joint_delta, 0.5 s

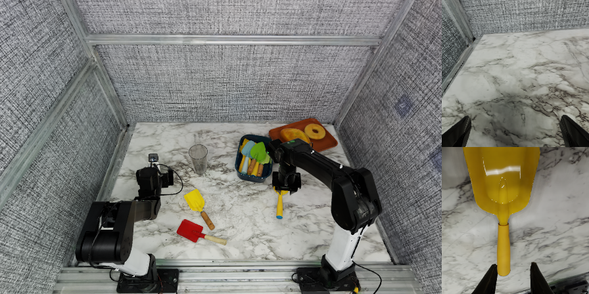R joints 23 107 83 -73 6 34, 294 -200 85, -9 -16 -98, -18 -97 17, 33. L joints 0 88 25 39 -9 3, 394 325 95, 90 14 -42, 11 -99 -11, 91. Camera -124 66 883, 63 -1 -78, -1 -100 1

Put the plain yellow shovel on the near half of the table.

R495414321700439516501
